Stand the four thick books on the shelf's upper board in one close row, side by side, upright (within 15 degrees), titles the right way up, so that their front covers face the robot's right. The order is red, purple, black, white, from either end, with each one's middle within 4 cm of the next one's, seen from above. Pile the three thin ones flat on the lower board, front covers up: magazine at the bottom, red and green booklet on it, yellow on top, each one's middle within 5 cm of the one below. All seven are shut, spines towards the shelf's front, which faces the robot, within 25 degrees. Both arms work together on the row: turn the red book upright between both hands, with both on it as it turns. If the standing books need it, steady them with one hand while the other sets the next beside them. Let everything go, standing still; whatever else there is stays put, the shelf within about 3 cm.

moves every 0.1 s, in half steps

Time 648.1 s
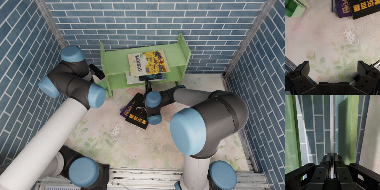C556 R502711420487510599501599490005 L434677363500600498572499430085

R500496500475500496514
R498494501465498495505
R499494503457498493510
R499496503449500492510
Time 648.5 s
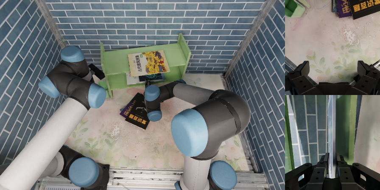C556 R502712420487524596504597476012 L434677363500600498572499430085

R500498500452500493508
R501498497457500493508
R503498485469500495510
R505498472480500498508
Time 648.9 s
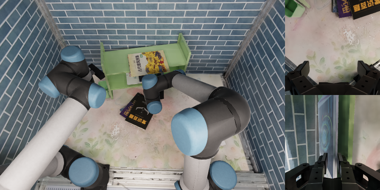C556 R502712419488542590506591459019 L434677363500600498572499430085

R507498464490500499505
R507496457
R507494452
R505494458
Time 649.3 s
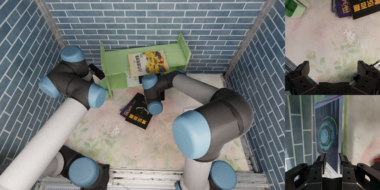C556 R503712416488545589507589456023 L434677363500600498572499430085

R508478442
R510460425
R512432405512500500515
R513410391523500503515
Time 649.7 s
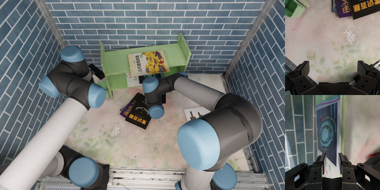C556 R504708408488544589506590457023 L434677363500600498572499430085

R510404406538498506515
R506404427551498508515
R504408447559498510505
R500412461563498510500
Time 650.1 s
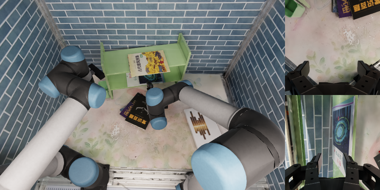C556 R505696399486526596504597474038 L434677363500600498572499430085

R497394483559498510500
R496376500551498508500
R496398505535500505500
R498426504523500503500
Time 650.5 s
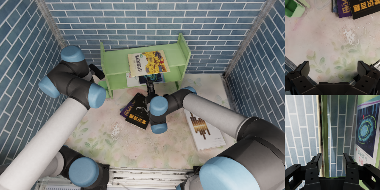C556 R504685398485506599501600494038 L434677363500600498572499430085

R500456500513500502500
R499474498507500500500
R501484497
R501490497
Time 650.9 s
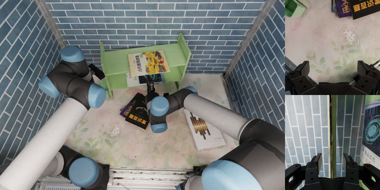C556 R504680399485501599500600499038 L434677363500600498572499430085

R501492497
R501496497
hold
hold
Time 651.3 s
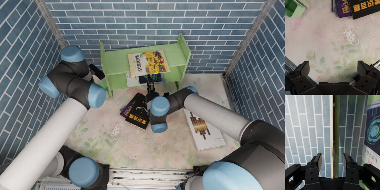C556 R504679399485500599500600500038 L434677363500600498572499430085

R499504498
R500506500
R500504500
R500504500
R500504500
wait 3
R499502510500500500487
R496502521500500500487
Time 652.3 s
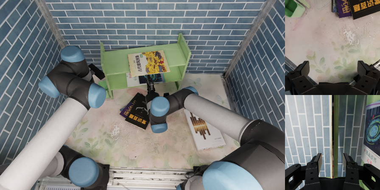C556 R504680398485500599500600500038 L434677363500600498572499430085

R495500531500500500487
R494498538
R495494542
R495494535
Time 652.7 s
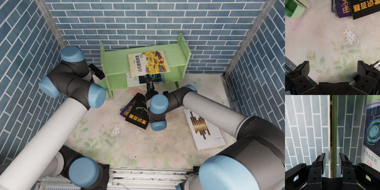C556 R503680402485501599500600499025 L434677363500600498572499430085

R495494535
R496494533
R496494533
R497492532
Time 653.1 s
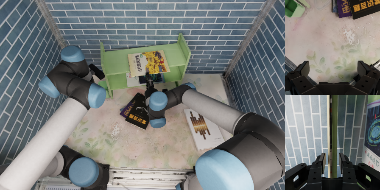C556 R503681405485501599500600499025 L434677363500600498572499430085

R496492530
R497492523
R498492517501500502475
R500494512501500502475
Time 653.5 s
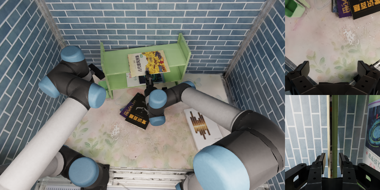C556 R503680408485501599500600499025 L434677363500600498572499430085

R501494509501500502475
R500494507
R500492507502500499485
R500494504500500500491
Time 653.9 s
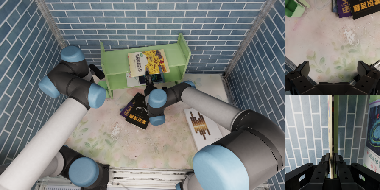C556 R502680408485500599500600500009 L434677363500600498572499430085

R500496504500500500491
R502498503500500500492
hold
hold
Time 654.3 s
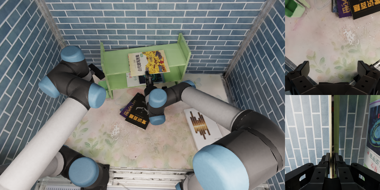C556 R502680408484500599500600500008 L434677363500600498572499430085

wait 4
R502490499503500501492
R503482494
R503470489505500501492
R503460482507500500492
R504464484507500500492
R504472486507500500492
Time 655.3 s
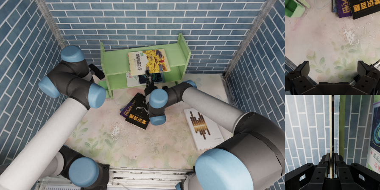C556 R503677407484498599500600502008 L434677363500600498572499430085

R502482492
R501486495
R500490496
R500492496
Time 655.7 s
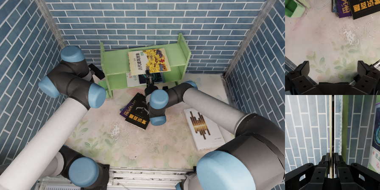C556 R503675407484497599499600503008 L434677363500600498572499430085

R501492497
R501494497
hold
hold
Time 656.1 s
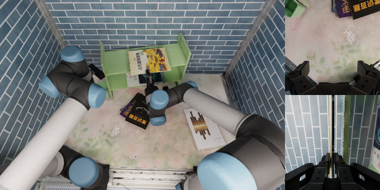C556 R503674406484496599499600504008 L434677363500600498572499430085

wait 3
R498502469497500499492
R499506394493500500492
R510512298491500501492
R532526220488500500492
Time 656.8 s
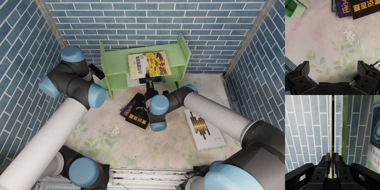C556 R503675395484498599500600502008 L434677363500600498572499430085

R535524260490500499492
R556534257492500498492
R557534307494500497492
R545526363
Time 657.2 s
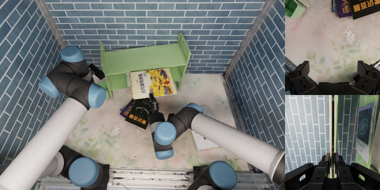C556 R507677368484501599500600499008 L434677363500600498572499430085

R532518412
R520512454
R510506478
R504504491
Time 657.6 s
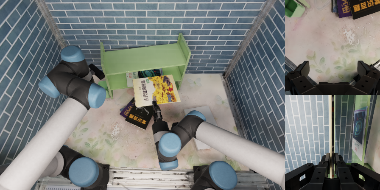C556 R511679358484502599501600498008 L434677363500600498572499430085

R502502496
hold
hold
R494504513
R474510547
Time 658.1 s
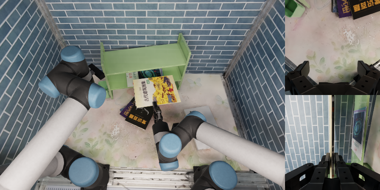C556 R511680357484503599501600497008 L434677363500600498572499430085

R453524599497500499492
R432542662496500500492
R420568717493502500492
R437560687
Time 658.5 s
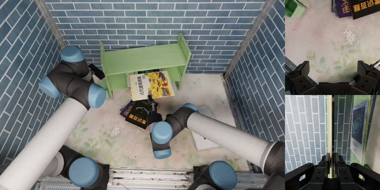C556 R504685373485505599501600495008 L434677363500600498572499430085

R443586713493502500492
R457608728493500500492
R468592685
R479608692
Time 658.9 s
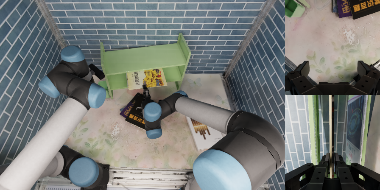C556 R498696397485508599502600492008 L434677363500600498572499430085

R491608676496500500492
R497594647
R502570607
R502544568
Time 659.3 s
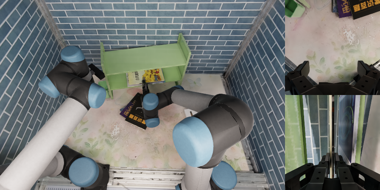C556 R498707414485510598502600490008 L434677363500600498572499430085

R501524538
R501510522
R499504514
R500502512
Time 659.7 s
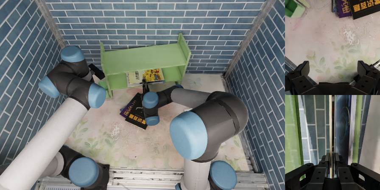C556 R498709417485510598502599490008 L434677363500600498572499430085

R501500509
R500500507
R499498503
hold
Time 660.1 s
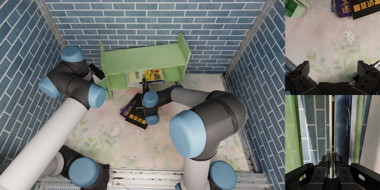C556 R498709419485510598502600490008 L434677363500600498572499430085

hold
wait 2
R501500497493500500492
R501500497486500499492
R500498500475500496514
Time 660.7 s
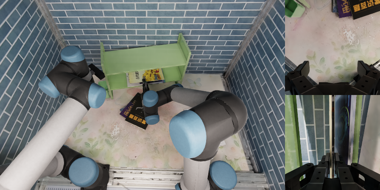C556 R498710418485513598502599488008 L434677363500600498572499430085

R499494503465500495505
R500496504457500493510
R499498505449500492510
R501500502452500493510
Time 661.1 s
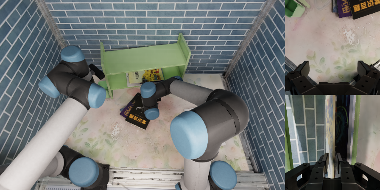C556 R497710419486529595505596471016 L434677363500600498572499430085

R502502499455500494508
R503502485467500496510
R506502474480500498508
R507502464488500500500
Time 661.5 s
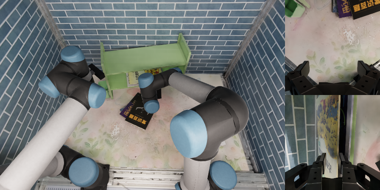C556 R498710418486543589507590457025 L434677363500600498572499430085

R507500457
R507498452
R505498458
R508486447
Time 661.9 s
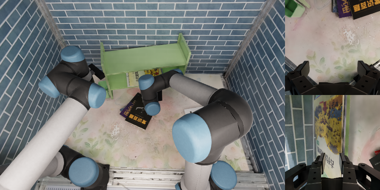C556 R499710413486545588507590456026 L434677363500600498572499430085

R510472437
R520452415
R529436398
R547422394499502498540
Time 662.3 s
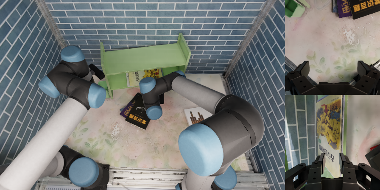C556 R500706406486545588507590456026 L434677363500600498572499430085

R563416394499502498540
R582412402499500498540
R593410409500500500540
R577432433500500500540
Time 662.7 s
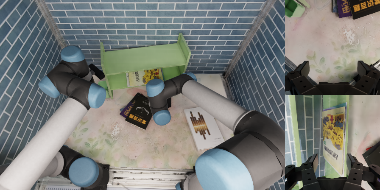C556 R509694393487545588507589456058 L434677363500600498572499430085

R555456455500500500534
R532478472500500500520
R518490483500500500519
R510498490500500500512
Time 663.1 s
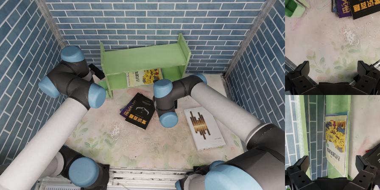C556 R514689389487544589507590456084 L434677363500600498572499430085

R505500493
R504502495
R501502497
hold
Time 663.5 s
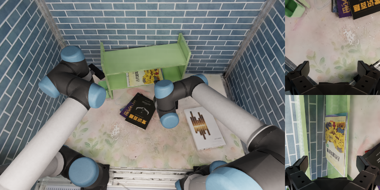C556 R515689389487544589507590456085 L434677363500600498572499430085

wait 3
R510508506498502497500
R546526515493506488500
R598552526486514476500
R662582536475522461500
R727612533463528448500
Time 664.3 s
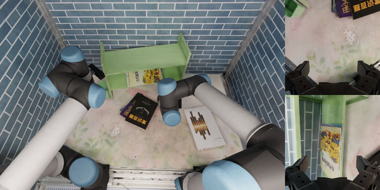C556 R522693391492548587511588453085 L434677363500600498572499430085

R694596524468524456500
R733612508458526451500
R765624483447528448500
R716600479455522459500
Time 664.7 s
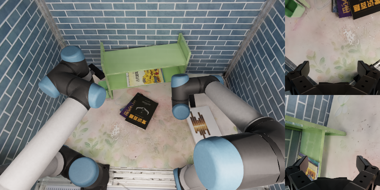C556 R552707393516562577523573436085 L434677363500600498572499430085

R748614449443524457500
R682584455455518470500
R709596423442520471500
R727604389431520473500
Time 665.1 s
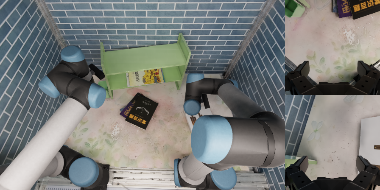C556 R575718389531572563526557422085 L434677363500600498572499430085

R684586403442516480500
R689590375435516484500
R678586356433514492500
R668584338430514499500
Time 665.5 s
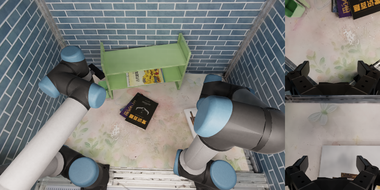C556 R602730373542583536524529407085 L434677363500600498572499430085

R648576336433512504500
R617562351442510508500
R581546384457508509500
R550530423472506507500
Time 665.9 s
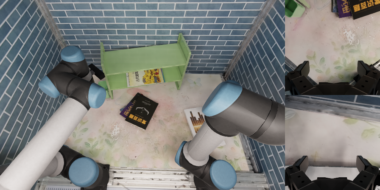C556 R618738356541590513519506402085 L434677363500600498572499430085

R526518453482504506500
R513510474490502503500
R506506487
R503504494
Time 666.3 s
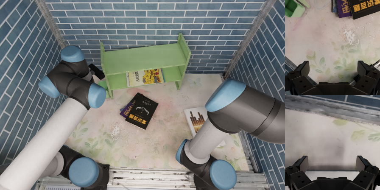C556 R620739352540591508518501402085 L434677363500600498572499430085

R502502496
hold
hold
hold
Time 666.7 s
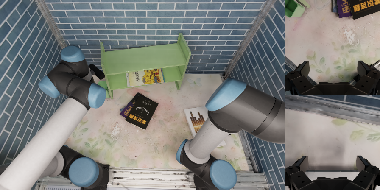C556 R620739351540592507518500402085 L434677363500600498572499430085

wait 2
R498512501
R498524501
R498526501
R497532499
R497538499
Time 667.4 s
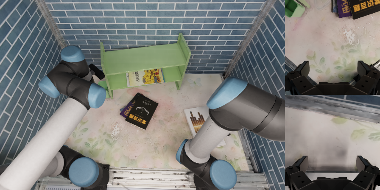C556 R620742351540592507518500402085 L434677363500600498572499430085

R496542498
R496538498
R497528499
R499518498
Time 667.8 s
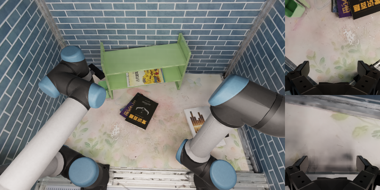C556 R620747351540592507518500402085 L434677363500600498572499430085

R488512500500502504500
R478508501499502510500
R467506503498502513500
R463504503497500515500
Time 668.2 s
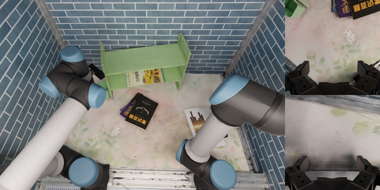C556 R618748351537593506517500401085 L434677363500600498572499430085

R462504506497500515500
R464504505497500515500
R465504507497500515500
R466504506499500514500
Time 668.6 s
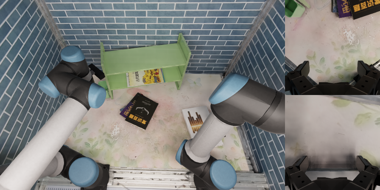C556 R614748351532595505517499401085 L434677363500600498572499430085

R469502506499498514500
R471502505500498512500
R473502506500498512500
R475502505499500510500
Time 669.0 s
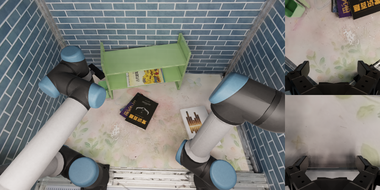C556 R611749351527596504517499401085 L434677363500600498572499430085

R480502505501500509500
R482502506500500507500
R482502506500500507500
R482500506500500507500
